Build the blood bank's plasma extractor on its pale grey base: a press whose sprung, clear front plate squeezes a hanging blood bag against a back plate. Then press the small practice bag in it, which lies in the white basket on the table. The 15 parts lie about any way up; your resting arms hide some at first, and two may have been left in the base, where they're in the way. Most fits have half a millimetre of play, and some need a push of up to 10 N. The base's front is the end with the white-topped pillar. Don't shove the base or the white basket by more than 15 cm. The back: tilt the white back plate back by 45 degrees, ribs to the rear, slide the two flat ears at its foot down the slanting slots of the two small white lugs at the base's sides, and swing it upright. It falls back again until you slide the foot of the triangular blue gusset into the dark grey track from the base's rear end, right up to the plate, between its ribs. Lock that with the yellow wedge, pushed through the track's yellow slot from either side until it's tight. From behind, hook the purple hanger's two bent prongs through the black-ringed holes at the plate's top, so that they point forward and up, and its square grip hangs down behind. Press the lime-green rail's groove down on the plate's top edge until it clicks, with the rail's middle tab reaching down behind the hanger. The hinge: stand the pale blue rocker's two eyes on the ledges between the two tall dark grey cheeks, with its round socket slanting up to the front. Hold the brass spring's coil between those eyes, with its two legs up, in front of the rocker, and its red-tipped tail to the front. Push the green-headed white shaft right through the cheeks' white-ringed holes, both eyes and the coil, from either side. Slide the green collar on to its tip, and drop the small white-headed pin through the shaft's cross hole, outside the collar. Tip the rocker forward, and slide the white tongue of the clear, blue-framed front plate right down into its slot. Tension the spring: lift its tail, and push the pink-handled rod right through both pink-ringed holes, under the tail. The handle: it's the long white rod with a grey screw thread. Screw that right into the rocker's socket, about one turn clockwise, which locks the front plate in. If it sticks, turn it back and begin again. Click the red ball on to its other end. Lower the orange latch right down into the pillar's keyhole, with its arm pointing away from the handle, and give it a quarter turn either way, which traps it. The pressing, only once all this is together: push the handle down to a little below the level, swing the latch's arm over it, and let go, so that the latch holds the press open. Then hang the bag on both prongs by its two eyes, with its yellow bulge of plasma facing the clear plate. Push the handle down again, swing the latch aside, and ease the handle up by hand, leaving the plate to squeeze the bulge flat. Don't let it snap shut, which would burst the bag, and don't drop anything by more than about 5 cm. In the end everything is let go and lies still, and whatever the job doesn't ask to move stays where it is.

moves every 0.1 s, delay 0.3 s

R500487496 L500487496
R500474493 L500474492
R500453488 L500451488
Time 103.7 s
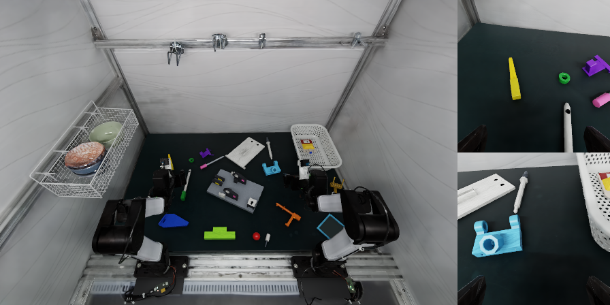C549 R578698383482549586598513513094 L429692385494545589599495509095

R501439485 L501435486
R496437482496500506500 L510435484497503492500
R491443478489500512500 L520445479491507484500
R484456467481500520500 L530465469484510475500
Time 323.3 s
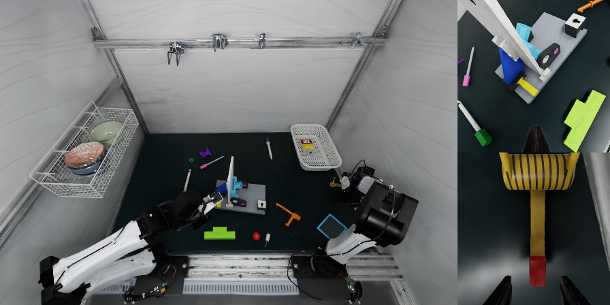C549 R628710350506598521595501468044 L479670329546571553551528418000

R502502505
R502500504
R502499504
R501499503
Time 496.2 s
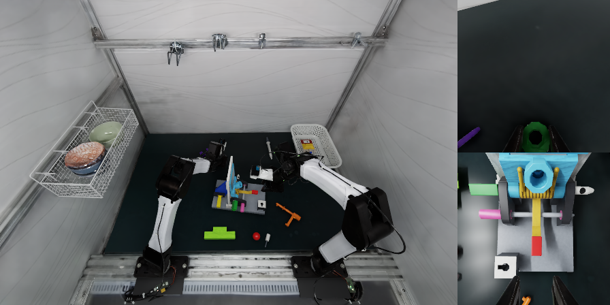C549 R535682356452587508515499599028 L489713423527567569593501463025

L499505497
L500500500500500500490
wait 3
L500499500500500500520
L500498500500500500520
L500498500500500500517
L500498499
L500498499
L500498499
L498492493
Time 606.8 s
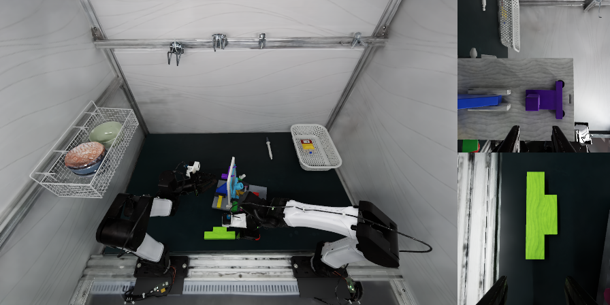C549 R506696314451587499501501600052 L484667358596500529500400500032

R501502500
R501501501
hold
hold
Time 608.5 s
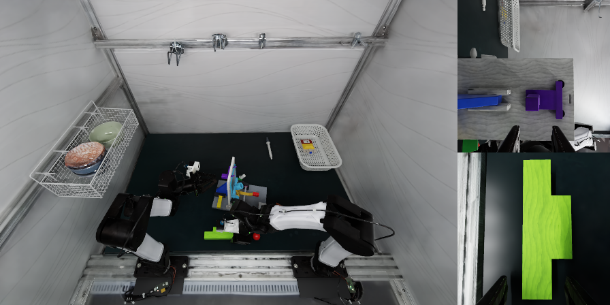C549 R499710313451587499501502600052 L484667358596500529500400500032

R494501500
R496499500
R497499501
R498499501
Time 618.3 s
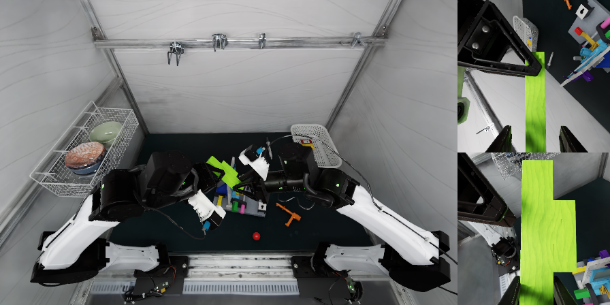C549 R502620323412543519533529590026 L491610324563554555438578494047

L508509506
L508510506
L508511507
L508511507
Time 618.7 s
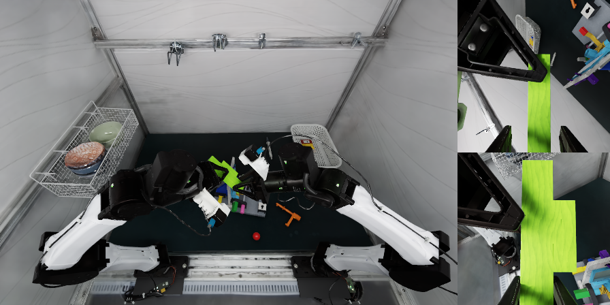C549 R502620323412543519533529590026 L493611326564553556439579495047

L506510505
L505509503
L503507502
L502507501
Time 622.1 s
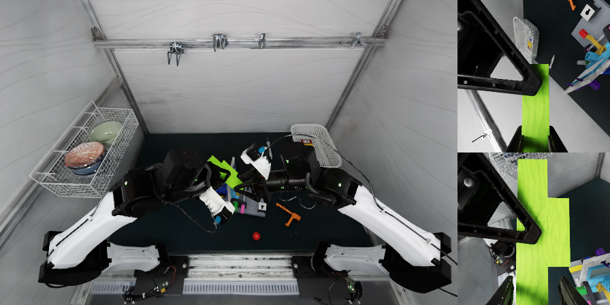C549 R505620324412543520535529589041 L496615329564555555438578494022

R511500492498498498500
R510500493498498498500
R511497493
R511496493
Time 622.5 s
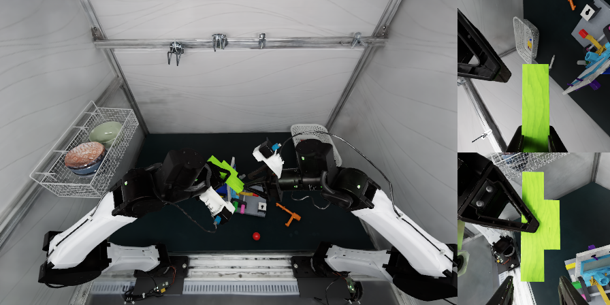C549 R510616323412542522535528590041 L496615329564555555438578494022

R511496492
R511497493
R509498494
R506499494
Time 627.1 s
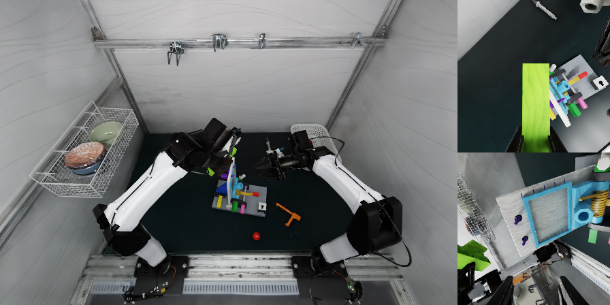C549 R524652356409543501540587470041 L493632356525581554576518437022

L499525511493475495490
L501524509495481497490
L500520506497487500490
L500518505498491502490
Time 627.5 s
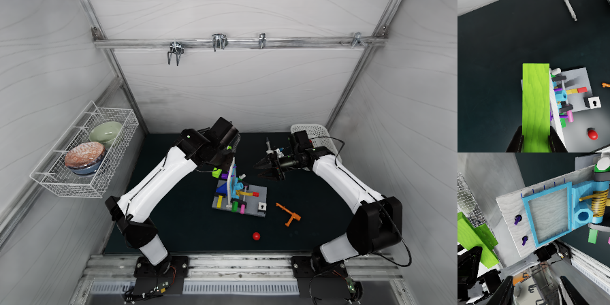C549 R524652356410543501540587470041 L492638360517585550593502464022

L499515505499495503490
L499514504499497504490
L499513503499498505490
L499512503499498505490
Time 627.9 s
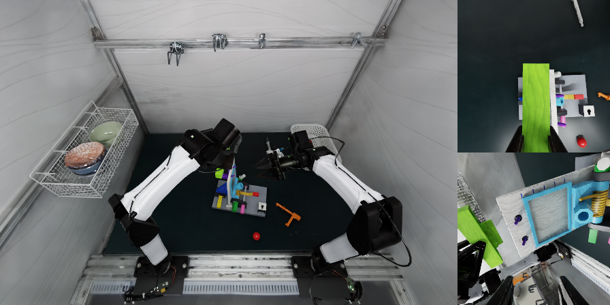C549 R524652356410543501540587470041 L493640361516585550597497476022

L499511502499498504490
L499509502499499503490
L499504501
hold
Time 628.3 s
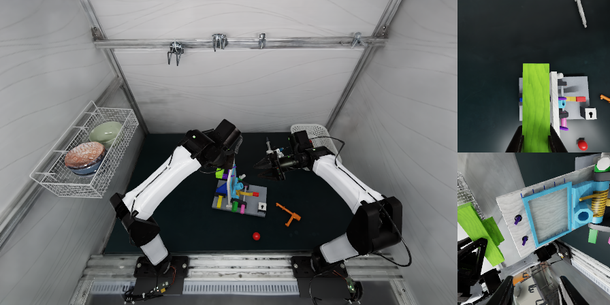C549 R524652356410543501540587470041 L493641362514585550597498477022

hold
hold
hold
L505502499501500501490
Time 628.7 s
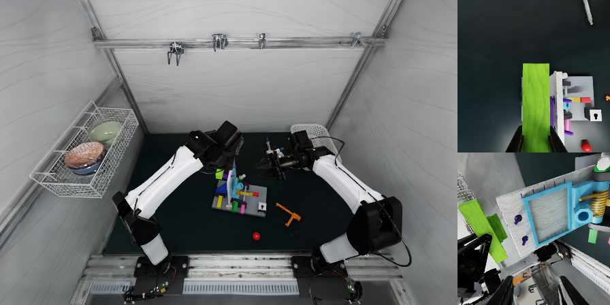C549 R524652356410543501540587470041 L492644362511586550598500479022

L508504498501499502490
L510505498502499502490
L508505499
L506503500
L505503500502499502490
L507504499
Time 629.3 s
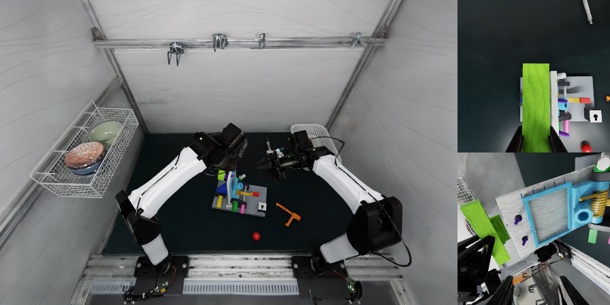C549 R524652356410543501540587470041 L494645362510586551598502478022

L508505498502499502490
L506504499
L503503500
hold
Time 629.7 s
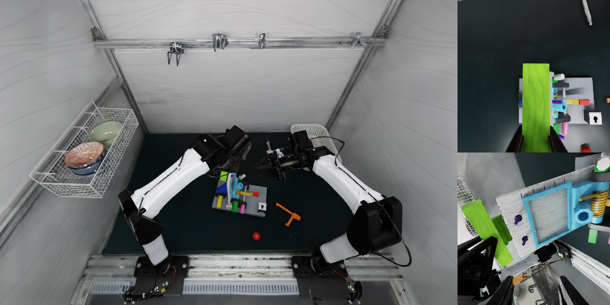C549 R524652356410543501540587470041 L496645362508585552598503479022

hold
hold
hold
hold
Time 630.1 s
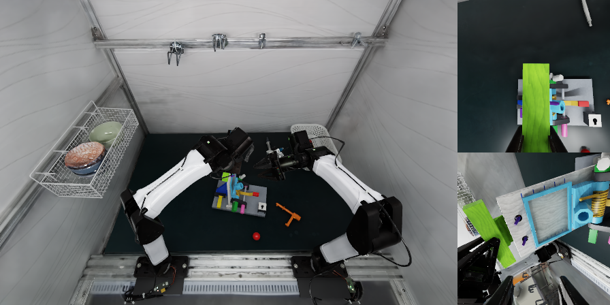C549 R524652356410543501540587470041 L498646361508584553598504479022

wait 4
L500502499
L501504499
L501504499
L502503500
L503500500
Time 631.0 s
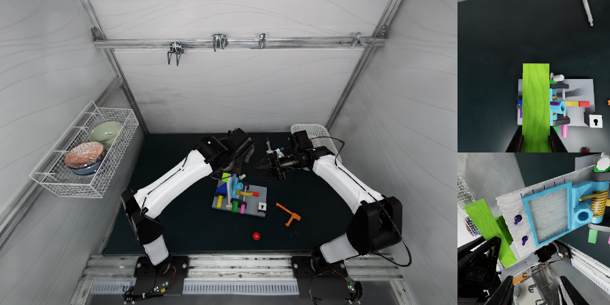C549 R524652356410543501540587470041 L498647361507584553598505480022

L503499500
L504497500
L504497500
L503499500
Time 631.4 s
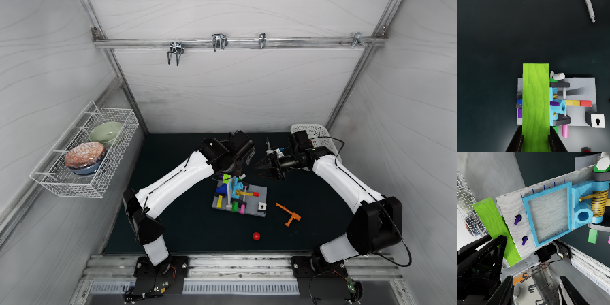C549 R524652356410543501540587470041 L498649361506585553598506480022

L502500501
L501501501
L501502501
L500501502
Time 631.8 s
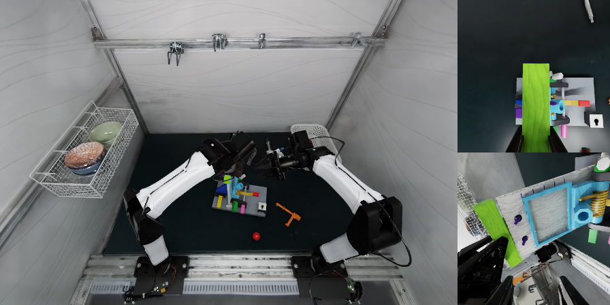C549 R524652356410543501540587470041 L499649361506585553598505480022

L501499504
L500499503499500499490
L501500503
L502501502498501498490
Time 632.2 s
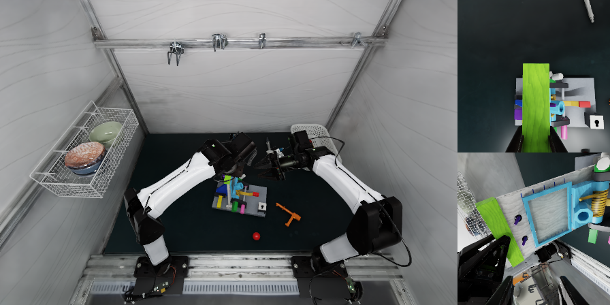C549 R524652356410543501540587470041 L499650361506585553598506480022

L502501502497501498490
L502502501496501498490
L502503501495501497490
L502504501495501497490
L502506500495501496490
L502508500495501496490
L501509500495501495490
L501510499495502495490
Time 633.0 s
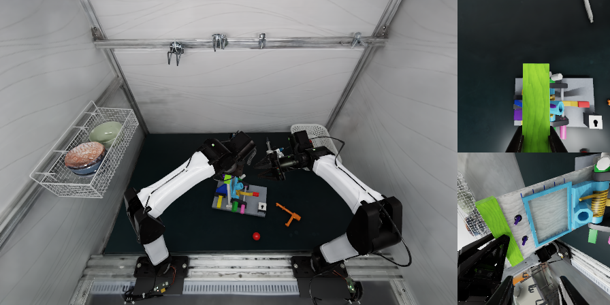C549 R524652356410543501540587470041 L499650361507585552598504480022

L501509497496502494490
L502504497497501495490
L502504497497501496490
L501504497497501498490
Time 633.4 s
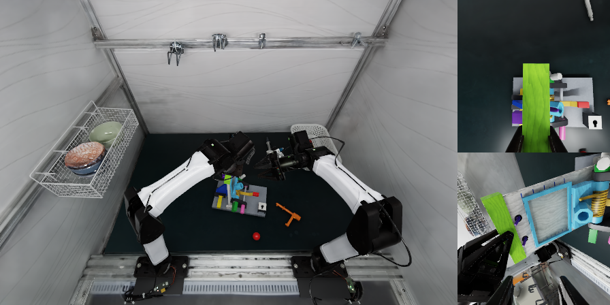C549 R524652356410543501540587470041 L499652362509586550598502480022

L502504497497502498490
L502504497497502498490
L502504497497502498490
L501503497497501498490
L501503497498501499490
L501503498
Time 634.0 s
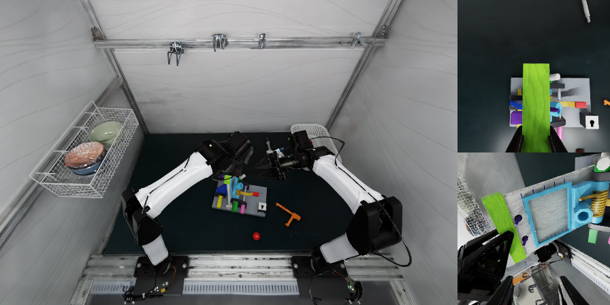C549 R524652356410543501540587470041 L499652362511586550598499480022

L501505498
L501506498
L501508498
L501509498
L501509498497501500490
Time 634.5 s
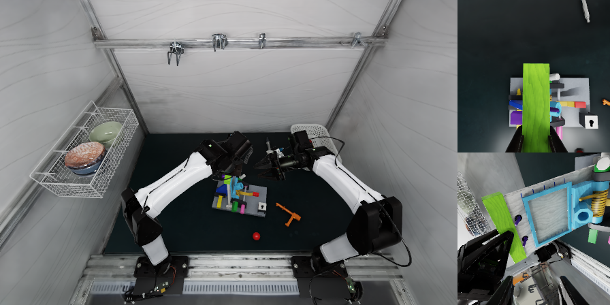C549 R524652356410543501540587470041 L499652362511586550598499480022

L501509498497501500490
L501509497497501501490
L501509497497501501490
L501509498497501501490
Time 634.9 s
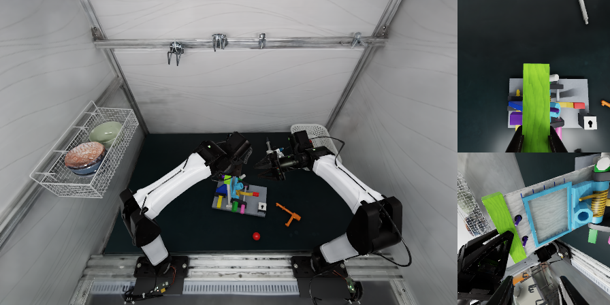C549 R524652356410543501540587470041 L499652362513585551598497480022

L501509498497501501490
L501509498497502501490
L501509497497502501490
L501511497496501501490
L500513497495501502490
L500515496495501503490
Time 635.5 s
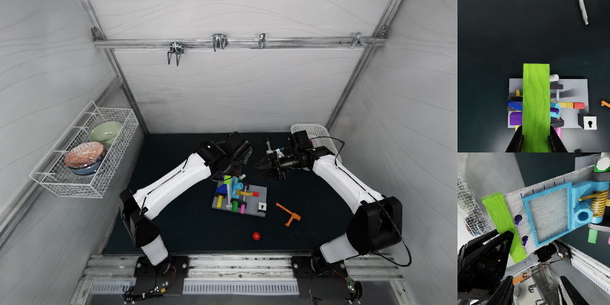C549 R524652356410543501540587470041 L499652362513585551598497480022

L499516495494502503490
L499518495494502504490
L499520494493502504490
L498522494492502505490
L498523493492502505490
L497525493491502506490
L497527493491502506490
L497527492491502506490
L497526492491502506490
L497527492491502506490
L497527492490502506490
L497527492490502507490
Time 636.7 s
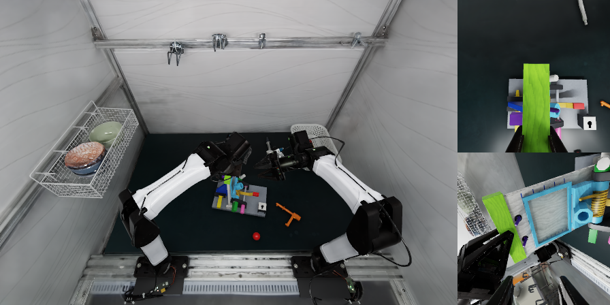C549 R524652356410543501540587470041 L499653362513585551598497480022

L497527492490502507490
L497526492490502507490
L497526492490502507490
L499513496495501503490
L500500500500500500490
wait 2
L500501499499501500518
L500501499499501500518
L500501499499500500516
L500498500
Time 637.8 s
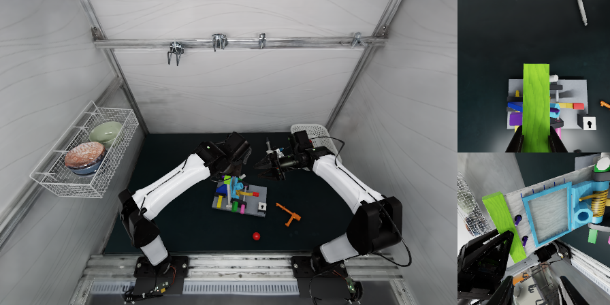C549 R524652356410543501540587470041 L499653362514585551598496480022

L500497500
L500497500
L498487494
L496476488
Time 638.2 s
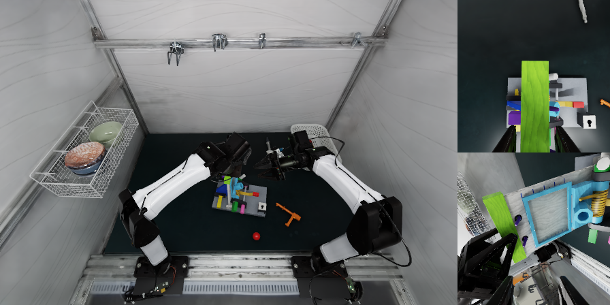C549 R524652356410543501540587470041 L500653362514585550598496480039

L495467483
L493464479
L492476483
L491488489
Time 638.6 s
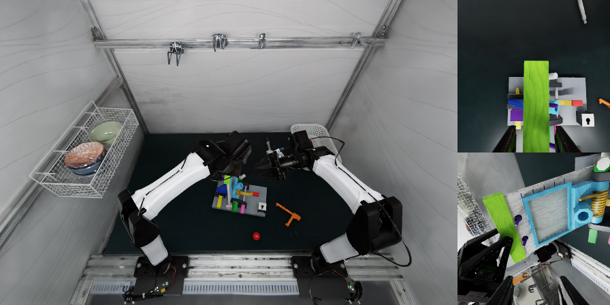C549 R524652356410543501540587470041 L499650361514585550598496480039

L491498494500498503500
L493498497
L495497498
L495496498
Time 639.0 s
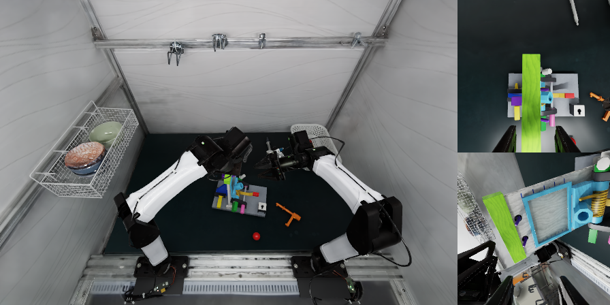C549 R524652356410543501540587470041 L499643357516585550598494479039

L496497498
L497496498
L498496499
L498497499
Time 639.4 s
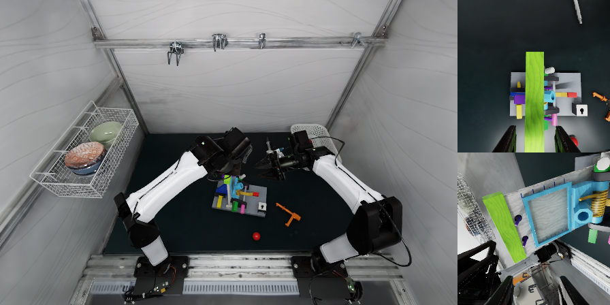C549 R524652356410543501540587470041 L498643356514585550598496480039

L498497499
L499498499
hold
hold
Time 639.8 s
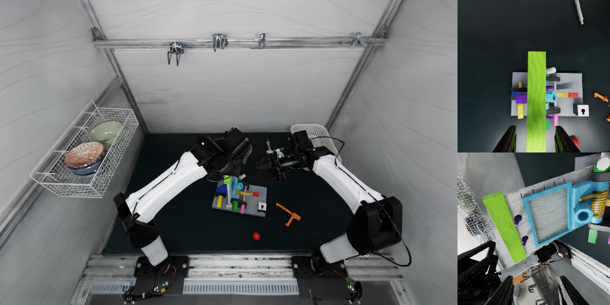C549 R524652356410543501540587470041 L498643356513585551598497481039

L501502501
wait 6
R503509499505499495495
R505518498509498489495
R511531495515495481500
R516539493520492475500
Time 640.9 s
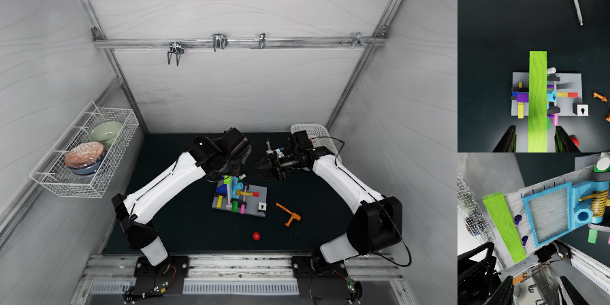C549 R524652356410543501541587471040 L497642356513585551598496481039

R520543488522488471500
R524542486523485468500
R529538485523482468500
R533535485522480467500
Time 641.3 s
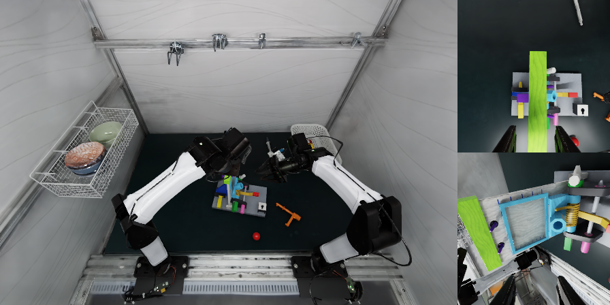C549 R528661355418557504556581483037 L497642356513585551598496481039

R536533484520478467500
R537531483518476467500
R539528483515474468500
R541525484513473468500
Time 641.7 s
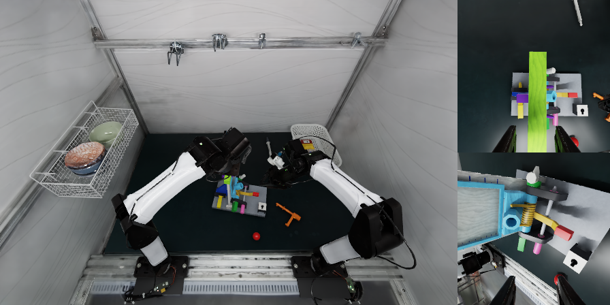C549 R534671352435576505576564505037 L497642356513585551598496481039

R543523484511471468500
R543521483509470468500
R543518483507469469500
R543516485506470470500
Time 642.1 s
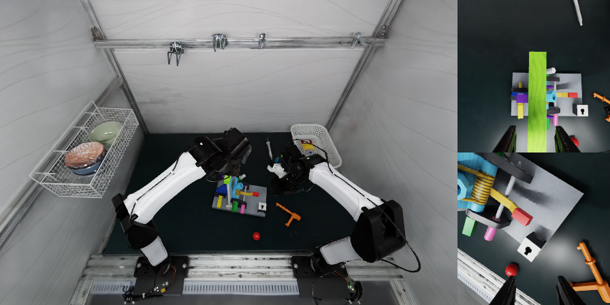C549 R544680347460592505588536532037 L497642356513585551598496481039

R539516487504473474500
R535515489502475477500
R526515493501481482500
R519515495501486487500
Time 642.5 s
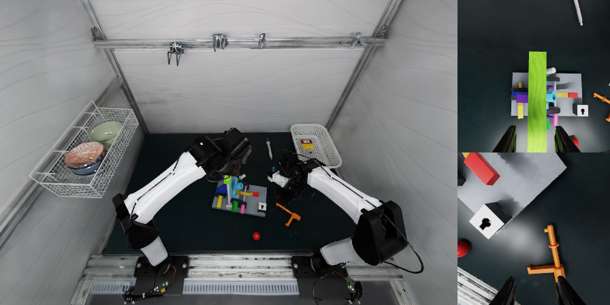C549 R556688342490599504579506561037 L497642356513585551598496481039

R511510498501491492500
R506505500501495495500
R502501502502497497500
R502500500501498498500
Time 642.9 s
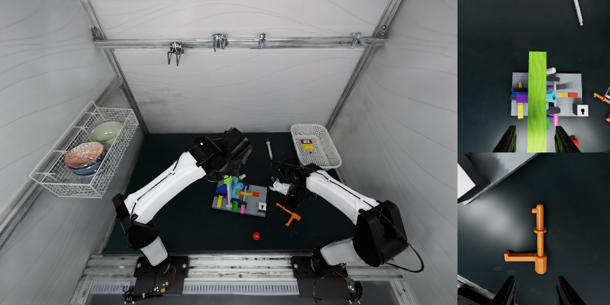C549 R563693339504600503568495573037 L497642356513585551598496481039

hold
R501500498
R501500498
R501500498
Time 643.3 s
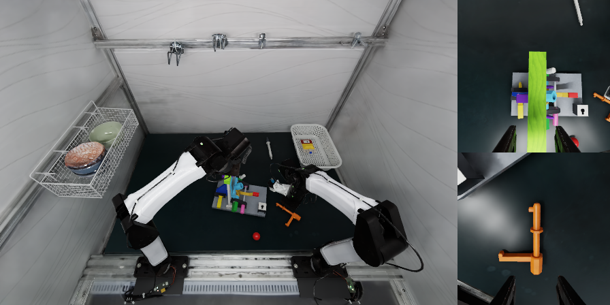C549 R565694340507600504565493576037 L497642356513585551598496481039

R501500498
hold
hold
hold
